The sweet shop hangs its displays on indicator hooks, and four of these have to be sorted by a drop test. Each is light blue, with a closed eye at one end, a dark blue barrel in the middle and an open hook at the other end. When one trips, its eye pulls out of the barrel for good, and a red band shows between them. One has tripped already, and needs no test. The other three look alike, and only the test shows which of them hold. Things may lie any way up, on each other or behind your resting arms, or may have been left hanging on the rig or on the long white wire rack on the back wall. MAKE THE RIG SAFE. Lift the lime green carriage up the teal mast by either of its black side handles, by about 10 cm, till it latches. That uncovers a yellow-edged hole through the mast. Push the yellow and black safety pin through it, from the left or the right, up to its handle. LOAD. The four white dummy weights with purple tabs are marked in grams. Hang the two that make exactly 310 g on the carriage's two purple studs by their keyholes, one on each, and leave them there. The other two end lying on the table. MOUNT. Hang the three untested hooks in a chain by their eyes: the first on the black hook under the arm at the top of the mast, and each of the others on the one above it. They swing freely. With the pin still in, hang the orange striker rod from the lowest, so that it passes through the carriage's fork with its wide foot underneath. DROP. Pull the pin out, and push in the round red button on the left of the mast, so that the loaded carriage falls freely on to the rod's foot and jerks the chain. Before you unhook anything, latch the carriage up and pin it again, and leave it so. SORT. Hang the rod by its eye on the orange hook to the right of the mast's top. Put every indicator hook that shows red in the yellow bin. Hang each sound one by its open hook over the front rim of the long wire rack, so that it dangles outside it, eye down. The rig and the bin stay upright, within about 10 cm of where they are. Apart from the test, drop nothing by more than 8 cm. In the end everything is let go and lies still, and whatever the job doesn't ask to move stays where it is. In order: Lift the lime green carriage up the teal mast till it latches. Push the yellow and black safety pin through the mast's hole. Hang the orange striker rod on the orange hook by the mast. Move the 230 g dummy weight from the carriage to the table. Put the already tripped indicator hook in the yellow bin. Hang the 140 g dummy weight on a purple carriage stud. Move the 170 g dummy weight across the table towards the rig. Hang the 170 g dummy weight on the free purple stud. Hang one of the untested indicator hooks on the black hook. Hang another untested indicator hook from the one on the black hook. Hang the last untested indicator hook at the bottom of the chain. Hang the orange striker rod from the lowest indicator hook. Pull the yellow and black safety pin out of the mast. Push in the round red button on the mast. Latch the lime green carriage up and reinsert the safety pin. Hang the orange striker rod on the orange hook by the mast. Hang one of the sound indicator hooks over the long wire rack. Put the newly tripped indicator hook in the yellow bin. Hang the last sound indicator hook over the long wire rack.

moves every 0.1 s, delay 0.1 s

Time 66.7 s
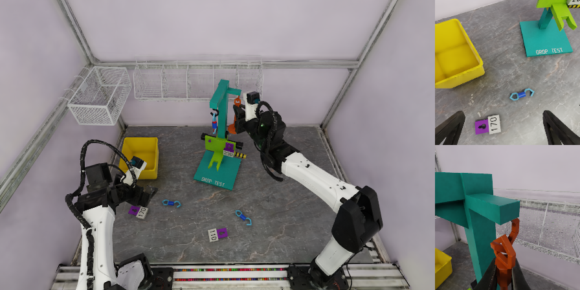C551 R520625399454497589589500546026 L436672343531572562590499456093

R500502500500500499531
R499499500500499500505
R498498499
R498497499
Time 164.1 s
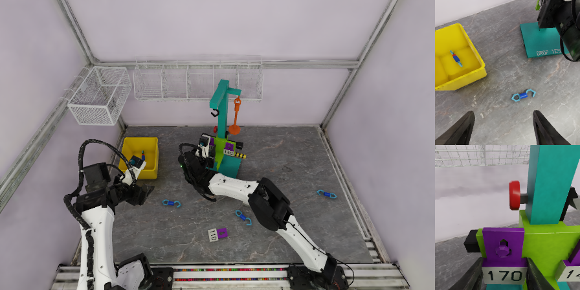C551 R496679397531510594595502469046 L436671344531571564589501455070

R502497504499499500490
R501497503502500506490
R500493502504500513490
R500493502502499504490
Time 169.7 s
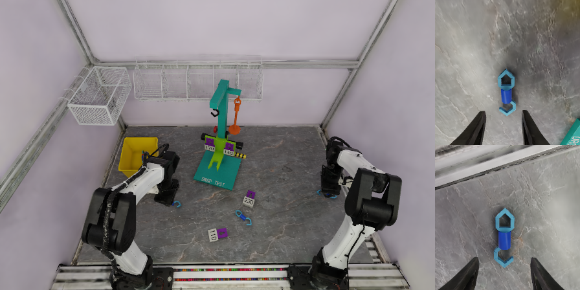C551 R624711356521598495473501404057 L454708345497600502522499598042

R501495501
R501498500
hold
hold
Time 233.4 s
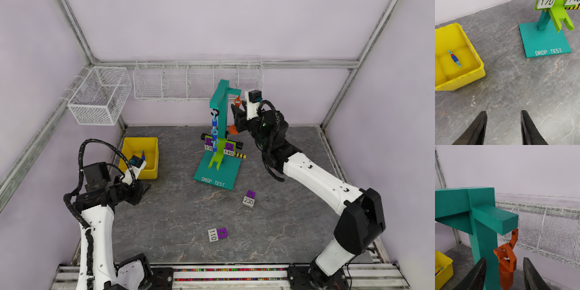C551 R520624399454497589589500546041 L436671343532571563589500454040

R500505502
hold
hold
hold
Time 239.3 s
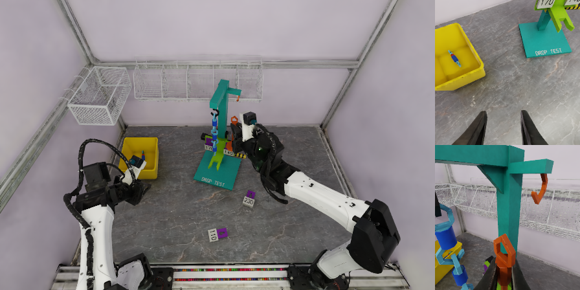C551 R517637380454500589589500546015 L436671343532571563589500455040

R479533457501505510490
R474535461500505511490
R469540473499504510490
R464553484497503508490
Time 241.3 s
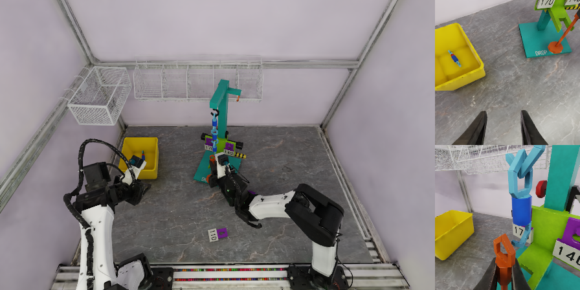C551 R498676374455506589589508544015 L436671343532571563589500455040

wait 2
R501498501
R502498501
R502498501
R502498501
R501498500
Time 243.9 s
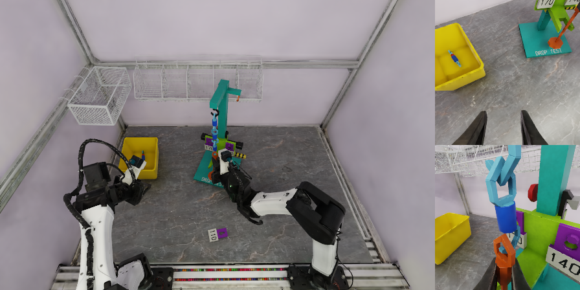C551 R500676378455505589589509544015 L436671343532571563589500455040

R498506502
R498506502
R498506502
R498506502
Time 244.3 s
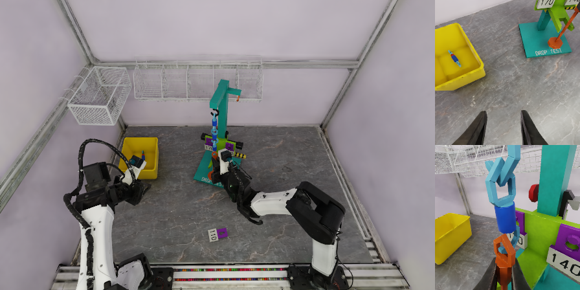C551 R500676378455505589589509545015 L436671343532571563589500455040

R499505502
R500502501
hold
hold
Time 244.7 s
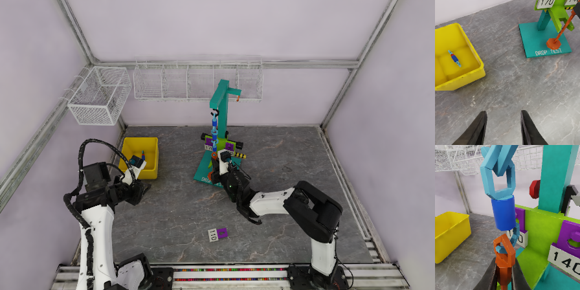C551 R500677378455505589589509545015 L436671343532571563589500455040

hold
R500499501501500500490
R500498503503500501490
R501499504507500500490
R502499503510500499490
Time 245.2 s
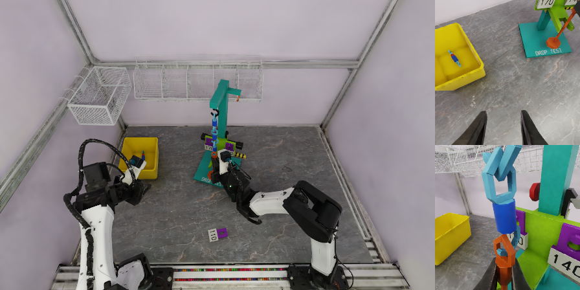C551 R500677379455503589589508545015 L436671343532571563589500455040

R502502502511500498490
R502504501510500497490
R502507500506500497490
R502510499502500497490
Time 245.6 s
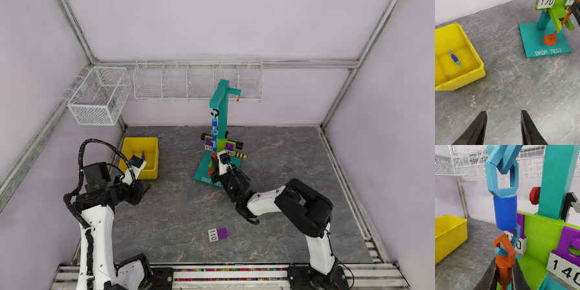C551 R500678380455495589589501545015 L436671343532571563589500455040

R502508498
R502507498
R502507498
R502508498
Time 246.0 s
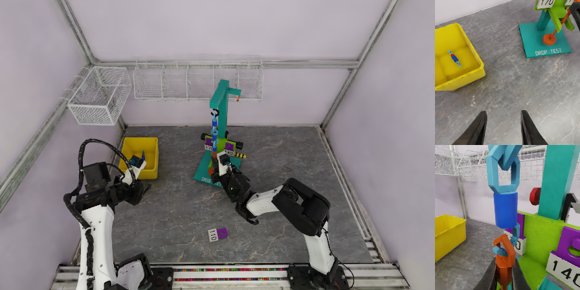C551 R500678380455494589589500545015 L436671343532571563589500455040

R502508498
R502508498
R502508498
R502506499
R501504499
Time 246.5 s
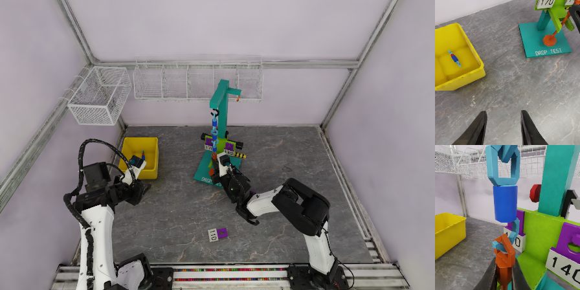C551 R500680380454496589589500546015 L436671343532571563589500455040

hold
hold
hold
R500500500499500500529 L506494511503502499460
R500500500499500500529 L512488522506505497460
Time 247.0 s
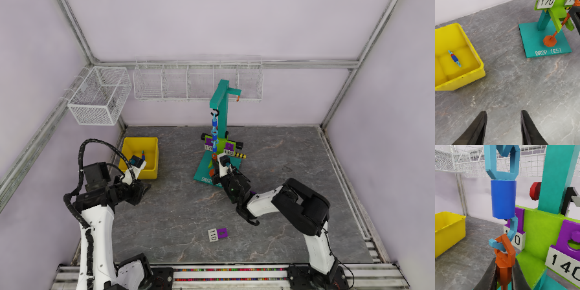C551 R500680380454496589589500546022 L436671344532571563589500455018

R504498490501500501522 L522480540510511495482
R509495481502501501500 L530472553513515493500
R513493471504499498500 L538466563515518491500
R514484466508498495500 L543464567515520489500
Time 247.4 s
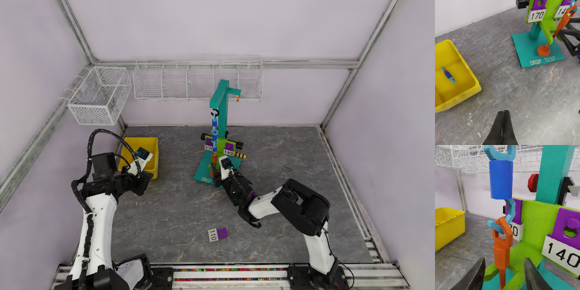C551 R503685376454500589589497546043 L444668356544565562582499443000

R517474471516494487500 L547466567515522488500
R520472479523492479500 L549469566514523488500
R524479491527490473500 L552474562514524488500
R527486499529489469500 L555476560514525487500
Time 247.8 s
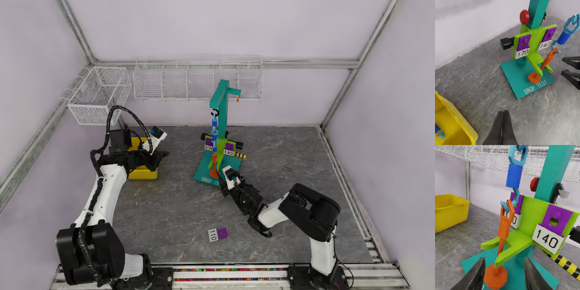C551 R509683369449498586584479550043 L456662375561555557570497428000

R528493507529488467500 L558482556513526486500
R525496508529486466500 L560486554512527486500
R522499512529485466500 L559493547511526487500
R520505514529485465500 L557497540510525487500
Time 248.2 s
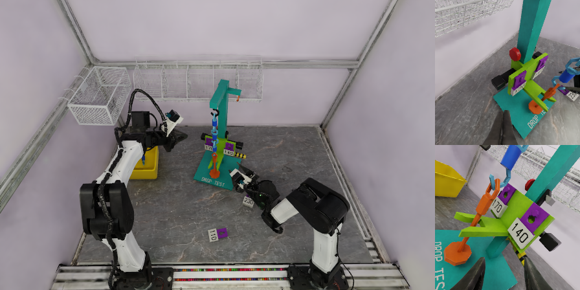C551 R523685375440498580563438546043 L475660397582540542547498412000

R518513516527486465500 L550502529508521489500
R516520519524487464500 L543503523507519490500
R512516521522488466500 L532504516506514493500
R511515523520490468500 L525503513505511495500
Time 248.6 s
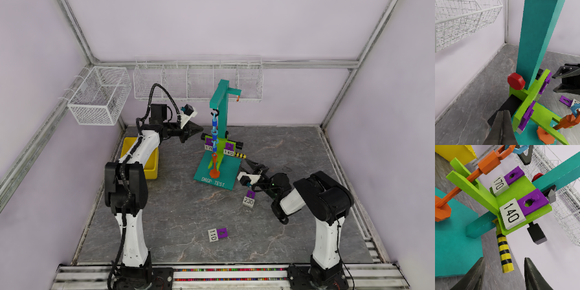C551 R533689382433502574534412533043 L489663406591530529530500405000

R507515519515492473500 L516502507503507496500
R504517516511494476500 L510500503502505497500
R500512511506496483500 L507500500501503498500
R499506509504497489500 L506501500501503499500
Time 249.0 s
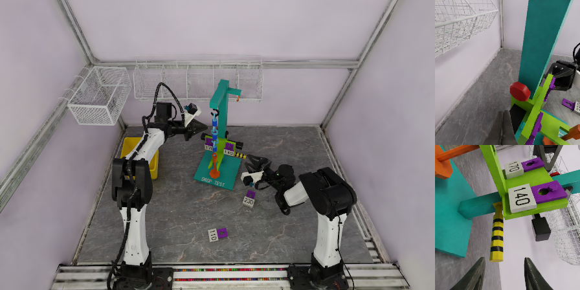C551 R536692387430507571510403520043 L491663408593527526526501404000

R499503506502498494500 L506501500501503499500
R499502505500499496500 L506501500
R498502504 L505502500
R498501504 L503504500
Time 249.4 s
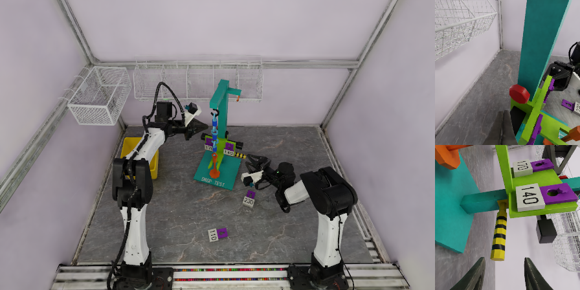C551 R536693388430509571506402518043 L492663408593527524525501403000

R498500504 L502502500
R498499504
R498499503
hold
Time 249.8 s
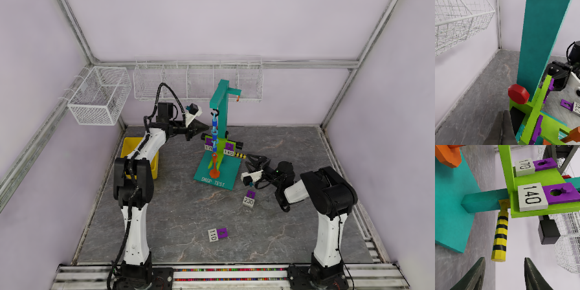C551 R536693389430510570505402518043 L493663408594526523524500403000

hold
hold
R499498500
R499497500
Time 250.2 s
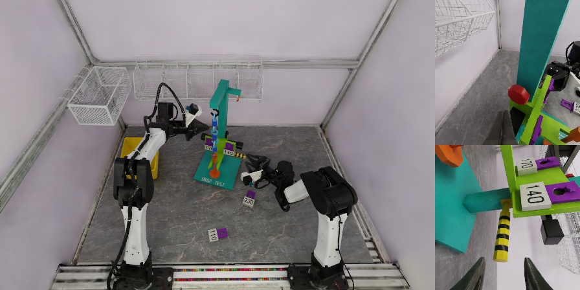C551 R536694389430511570504402519043 L493663408594526523524501403000

R500497500
R500497500
R500498500
R500498500
R500498500
R494500502
R490501505500499501500
R491502505
R490508505
R489514504
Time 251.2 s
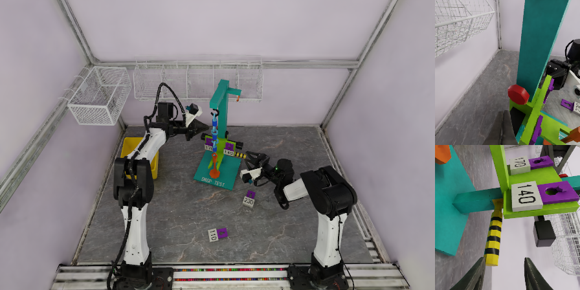C551 R535691391430508571505402517043 L493663408594526523524501403000

R487513505
R490512503
R493513503497500500500
R494514503496500500500
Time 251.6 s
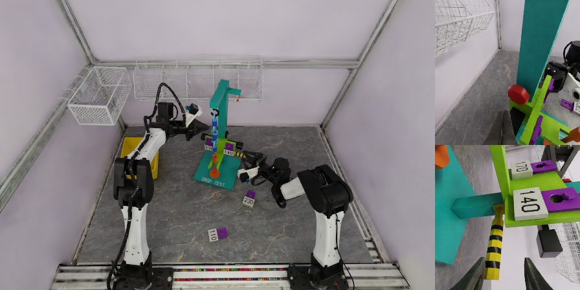C551 R532691392428508569505401516043 L493663408594526523524501403000

R492515504496500500500
R492514504496500500500
R493513502497500500500
R496513501496501500500
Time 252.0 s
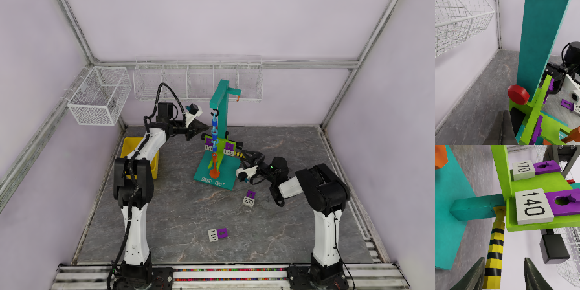C551 R530692394428508569505401516043 L493663408594526523524501403000

R498513500496501500500
R498512500496501500500
R498512500496501500500
R498512500496501500500
R499510500497501500500
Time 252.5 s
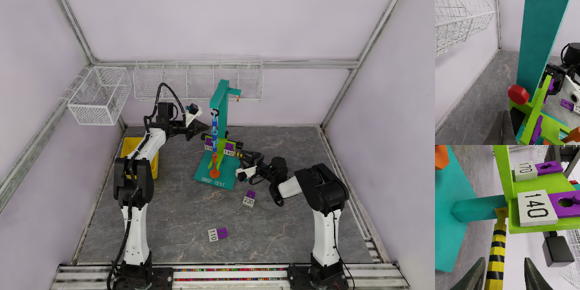C551 R530693394428508568505402517043 L493663408594526523524501403000

R500507501
R501503501
hold
hold
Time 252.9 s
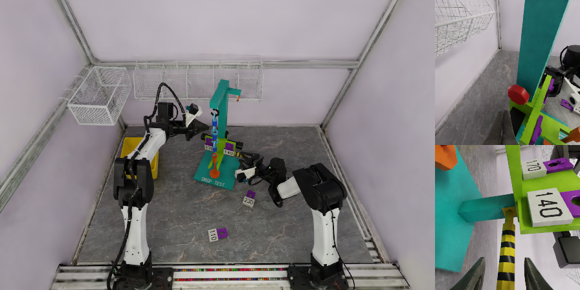C551 R530696394428510569505402519043 L493663408594526523524501403000

hold
R500498500501500500465
R500499500501500500465
R500498500501500500481
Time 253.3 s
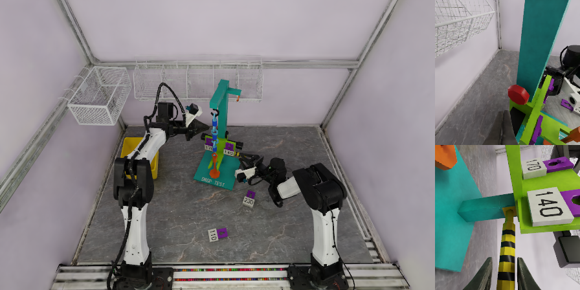C551 R530695394428510569505402519022 L493663408594526523524501403000

R500502499499499499492
R500502499499499499492
R500502499499500499492
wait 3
R500502499
hold
R500502499
R499502499
R500502499
hold
R500502499
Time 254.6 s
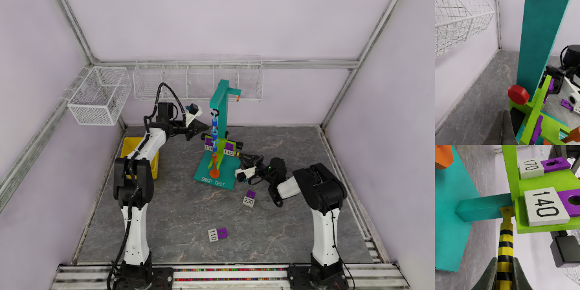C551 R530695394428509569505402518017 L493663408594526523524501403000

R500502499
R500502499
R500502499
R504501499
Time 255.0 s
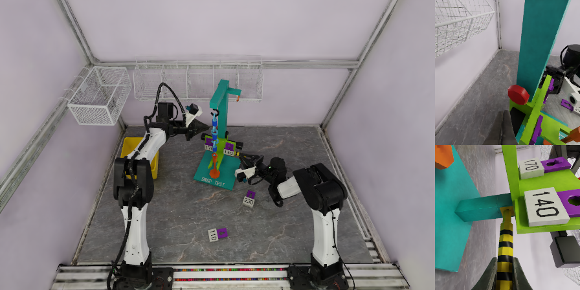C551 R530695394429510569505402519017 L493663408594526523524501403000

R509501498
R512501497
R514501496
R522502493
R530502490
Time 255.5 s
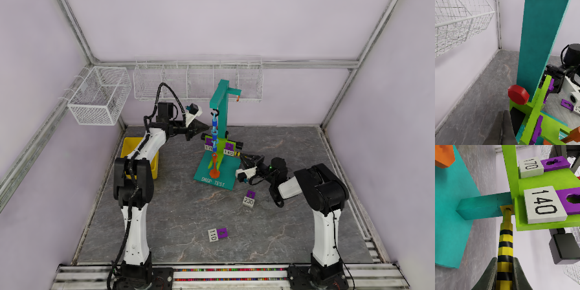C551 R531695393429510570504402519017 L493663408594526523524501403000

R535502488
R536502488
R539502487
R540497486503499501490
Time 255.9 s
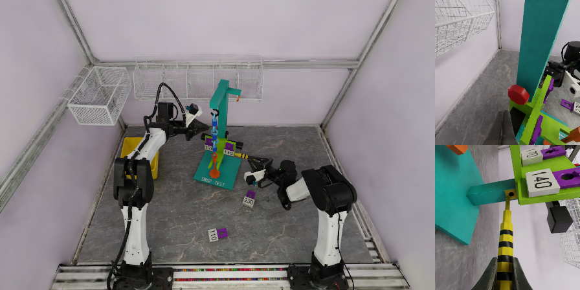C551 R541698390430514570504403523017 L493663408594526523524501403000

R537484488507498502490
R524475492511497502490
R519471493513496502490
R517472493513496502490
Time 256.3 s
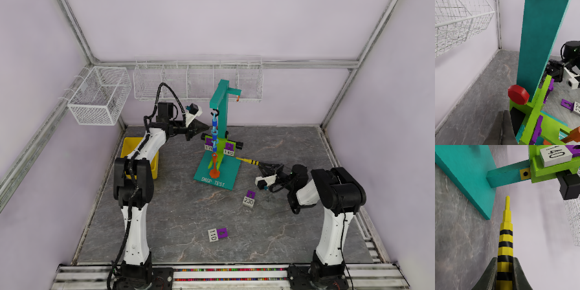C551 R553702386431518570503404529017 L493663408594526523524501403000

R518474493512497502490
R517474495512497502490
R513473496512497502490
R511474497512497502490
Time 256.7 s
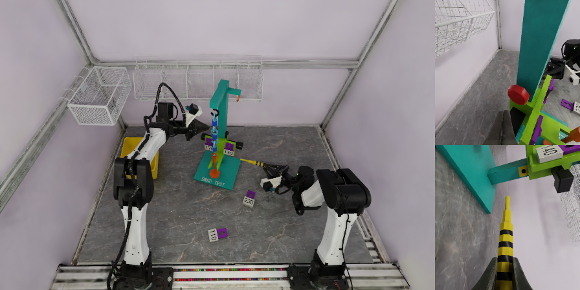C551 R558702384430518570504404529017 L493663408594526523524501403000

R511475497511498501490
R511475497511498501490
R511476497511498501490
R510478497511498501490
